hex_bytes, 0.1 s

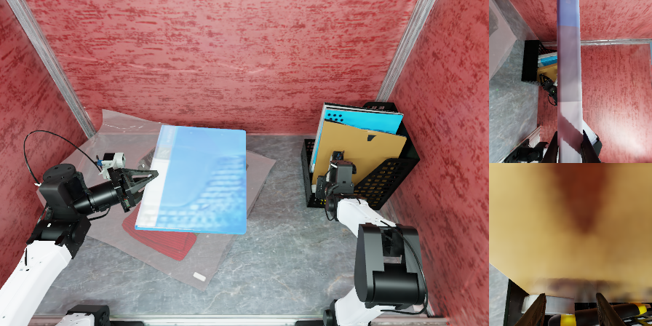R 286 767 551, 17 64 75, 98 -5 -17, 43. L -216 556 413, 85 9 52, 9 -100 2, 20. Camera 872, 0 77 64, 100 -1 0

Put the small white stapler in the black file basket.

82580279180080080088278979D8458217EF810E99
